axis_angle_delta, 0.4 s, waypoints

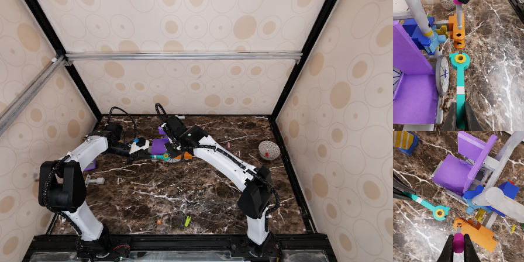R 341 28 225, 46 28 -84, 53 -85 1, 14. L 344 156 154, 6 -83 -55, -100 -3 -7, 10. Camera -109 -58 888, 64 -1 -77, 0 -100 1

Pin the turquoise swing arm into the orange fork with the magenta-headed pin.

right position: 0.0 0.0 0.0; rotation: 0.46 -0.79 -0.41 0.3; gripper: 0.7
left position: 0.2 -1.0 0.3; rotation: -0.94 0.34 -0.09 2.5; gripper: 0.4
